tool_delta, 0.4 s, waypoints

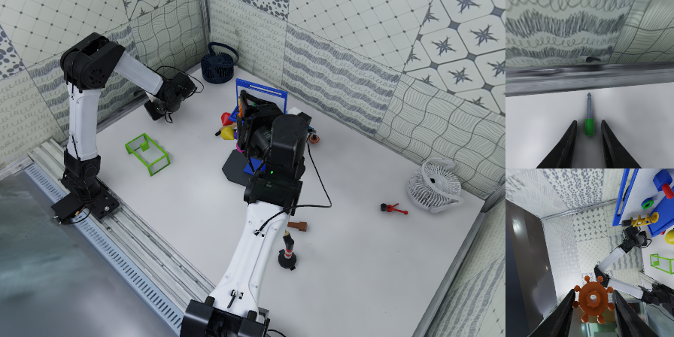R -19 477 529, -45 0 89, -18 98 -9, 47. L -350 839 935, -51 62 60, 73 -5 68, 32. Camera 856, 0 79 62, 100 0 0

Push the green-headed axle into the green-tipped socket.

R500500500500500500456 L498501502499498499499
